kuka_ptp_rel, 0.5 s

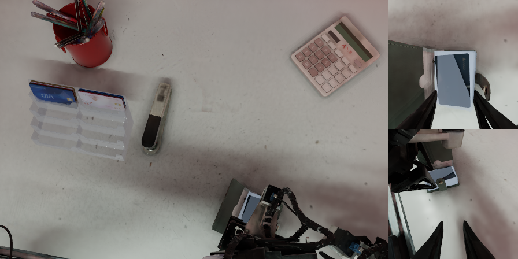R joints -22 56 23 -52 -41 -82, 161 -248 65, 30 59 -75, 88 -47 -1, 35. L joints -75 123 87 -43 -17 -61, 163 -109 25, 32 -9 -94, -20 -98 3, 59. Camera 158 -5 817, 23 6 -97, 18 -98 -1

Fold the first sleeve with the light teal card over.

R: GRIP(35.6)
L: PTP_REL {A1 -0.06, A2 0.01, A3 0.05, A4 0.17, A5 0.00, A6 0.00}
L: GRIP(51.3)
